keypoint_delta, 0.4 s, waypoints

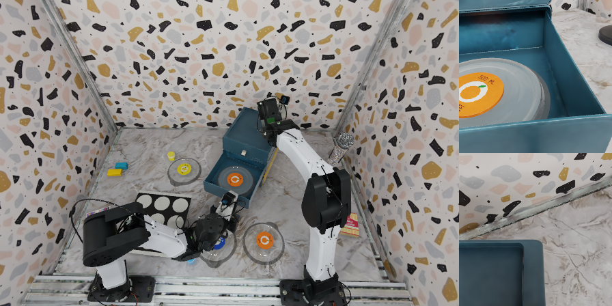R 197 630 665, 37 58 73, 90 -1 -44, 14. L 25 747 394, 53 20 82, 84 0 -55, 0. Camera 866, 0 77 64, 100 0 0

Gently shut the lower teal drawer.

R499503501513506489488506501 L526499550501491501501492501
